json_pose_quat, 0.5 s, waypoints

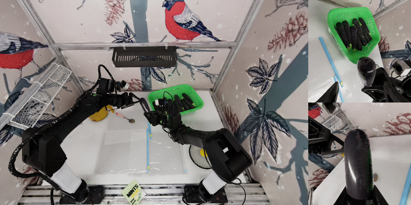R 374 -17 188, 57 80 -18, 60 -56 -57, 32. L 414 52 247, 35 -75 -56, -26 -65 72, 69. Camera -52 -58 795, 64 0 -77, -1 -100 -1
{"right": {"position": [0.374, -0.017, 0.188], "rotation": [0.453, -0.758, -0.129, -0.450], "gripper": 0.032}, "left": {"position": [0.414, 0.052, 0.247], "rotation": [0.417, 0.881, -0.041, 0.218], "gripper": 0.069}}

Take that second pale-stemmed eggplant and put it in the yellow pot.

{"right": {"position": [0.377, -0.015, 0.199], "rotation": [0.459, -0.745, -0.123, -0.467], "gripper": 0.029}, "left": {"position": [0.407, 0.050, 0.262], "rotation": [0.435, 0.869, -0.057, 0.230], "gripper": 0.070}}
